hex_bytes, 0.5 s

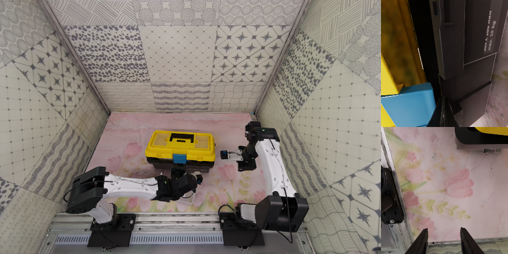R 233 680 326, -14 99 1, 9 0 100, 42. L -53 739 353, 8 44 89, -13 89 -43, 2. Camera 882, 0 77 64, 100 0 0

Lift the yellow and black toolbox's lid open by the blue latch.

8008008008008008008D77F53118F74E17FA7D5F81
